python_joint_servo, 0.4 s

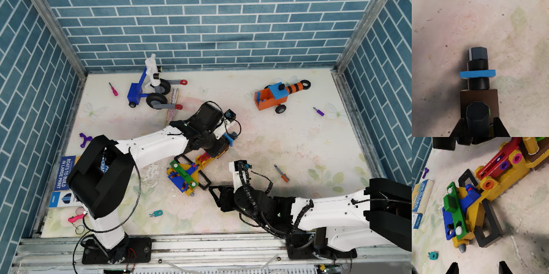R joints 70 79 20 26 19 59, 164 2 72, 57 64 -52, 26 -73 -63, 37. L joints -43 105 69 -20 3 6, 331 -12 76, 38 -41 -83, -76 -65 -2, 28. Camera -100 31 833, 51 0 -86, -2 -100 -1
right.servo_j([1.230, 1.371, 0.351, 0.447, 0.324, 1.026])
right.gripper.move(0.037)
left.servo_j([-0.744, 1.836, 1.210, -0.348, 0.044, 0.106])
left.gripper.move(0.028)

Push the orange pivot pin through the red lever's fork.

right.servo_j([1.128, 1.350, 0.379, 0.326, 0.282, 0.900])
left.servo_j([-0.736, 1.790, 1.237, -0.445, 0.048, 0.099])
